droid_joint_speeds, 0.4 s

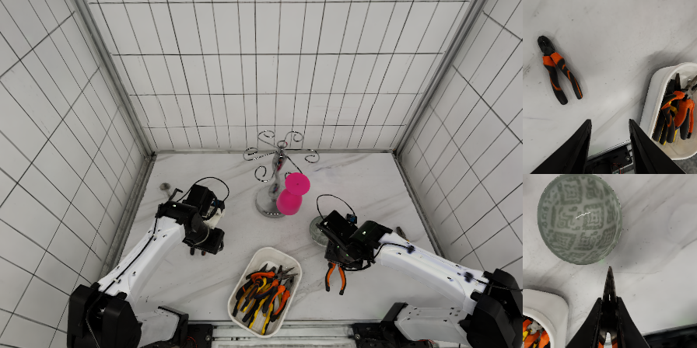R joints 41 72 50 -57 12 60, 202 -176 95, 29 -3 -96, -32 -94 -6, 17. L joints -18 73 59 -64 8 1, 226 207 131, 15 -20 -97, -37 -92 14, 47. Camera -132 57 884, 65 0 -76, -1 -100 -1

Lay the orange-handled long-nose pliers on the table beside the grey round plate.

[-0.53, -0.19, -0.23, 0.29, -0.11, -0.72, 1.00, -0.50, -0.13, -0.09, -0.03, -0.04, -0.33, 0.49]
